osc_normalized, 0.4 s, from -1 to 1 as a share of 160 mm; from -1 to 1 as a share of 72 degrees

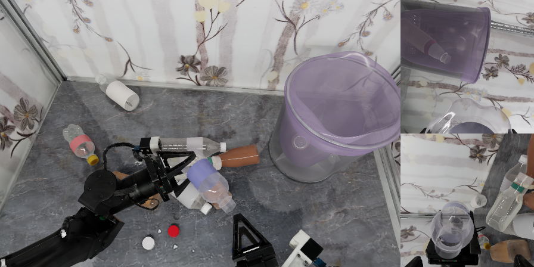R 236 -74 241, 92 35 -18, -12 -19 -97, 73. L 364 34 225, 50 -86 5, 13 13 98, 56. Camera 149 -9 751, 49 5 -87, 9 -100 -1

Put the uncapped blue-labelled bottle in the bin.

[0.007, 0.002, 0.007, 0.002, -0.001, -0.002, -0.51, 0.000, 0.000, 0.000, 0.000, 0.000, 0.000, 0.67]
